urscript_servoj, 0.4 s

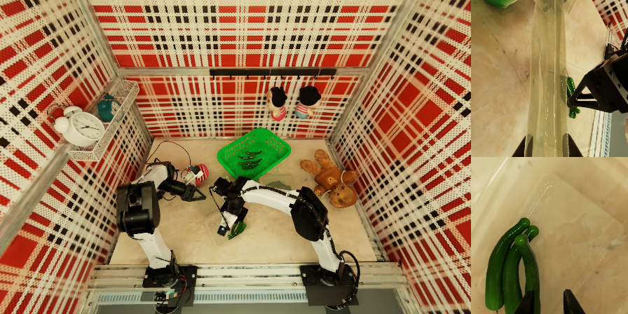R joints 57 123 99 -64 -12 -96, 199 70 55, -17 15 -97, 46 89 5, 26. L joints 6 105 70 -71 56 57, 286 199 119, -8 -85 -53, -63 -37 68, 27. Camera -118 59 880, 64 -1 -77, -1 -100 1
servoj([0.9914, 2.1526, 1.7285, -1.1192, -0.2059, -1.6801]) # right
rq_move(185) # right
servoj([0.1034, 1.8410, 1.2170, -1.2420, 0.9691, 0.9909]) # left
rq_move(184) # left

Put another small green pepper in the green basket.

servoj([0.9932, 2.1854, 1.7080, -1.1227, -0.1845, -1.6780]) # right
rq_move(186) # right
